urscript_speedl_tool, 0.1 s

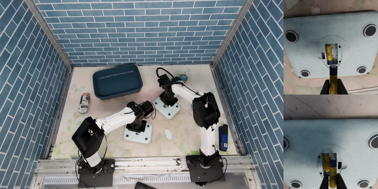R 158 937 482, 0 100 0, 70 0 -71, 9. L -40 908 294, 1 100 -6, 98 -2 -22, 9. Camera 980, -1 86 51, 100 1 0

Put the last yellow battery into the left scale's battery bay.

speedl(in_tool([0.000, 0.000, 0.000, 0.00, 0.00, 0.00]), a=5) # right
rq_move(249) # right
speedl(in_tool([-0.003, -0.001, 0.035, 0.01, 0.00, -0.03]), a=5) # left
rq_move(250) # left
